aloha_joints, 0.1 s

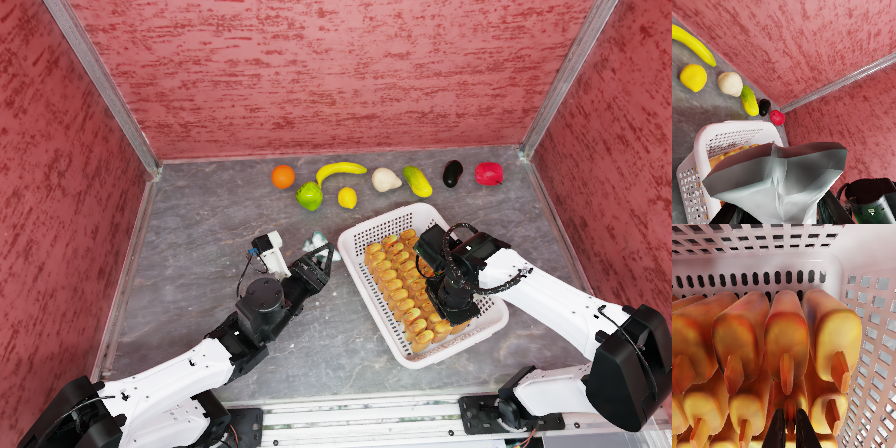R joints 33 80 57 -67 0 102, 190 -186 94, 1 0 -100, -93 -36 0, 5. L joints -46 63 24 34 -12 -63, 277 63 224, 82 -56 -9, -21 -44 87, 41. Camera -107 44 890, 56 -1 -83, -5 -100 -2
[-0.810, 1.095, 0.417, 0.595, -0.218, -1.096, 0.45, 0.577, 1.393, 1.003, -1.177, 0.003, 1.777, 0.06]

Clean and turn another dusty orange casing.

[-0.810, 1.095, 0.417, 0.595, -0.218, -1.096, 0.33, 0.578, 1.375, 1.030, -1.212, 0.004, 1.778, 0.00]
